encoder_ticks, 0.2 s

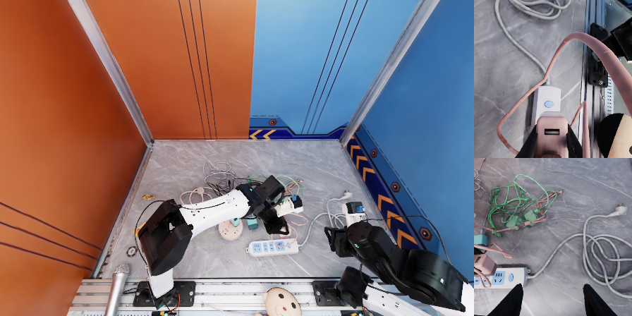R joints 48 29 47 -73 28 36, 147 -259 199, 69 6 -72, 5 -100 -3, 62. L joints -54 108 80 -35 34 11, 179 -111 122, -23 -64 -74, -91 -13 40, 25. Camera -57 57 793, 65 0 -76, 0 -100 0
2589,2378,2582,1218,2363,2462,62,1429,3274,2963,1644,2440,2173,25

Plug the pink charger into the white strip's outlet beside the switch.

2523,2374,2593,1207,2288,2400,62,1360,3191,2854,1778,2246,2216,0
